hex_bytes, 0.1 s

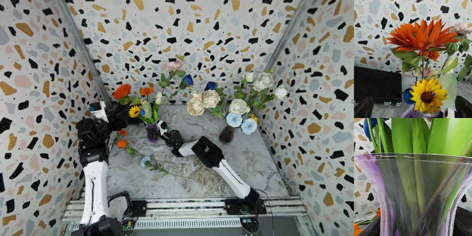R -151 732 558, -79 -33 52, 55 -1 83, 75. L -272 514 463, 23 8 97, 92 -34 -19, 92. Camera 881, 1 76 64, 100 -1 0

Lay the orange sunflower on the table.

80080080080080080041D8408488087FC86B7D4000
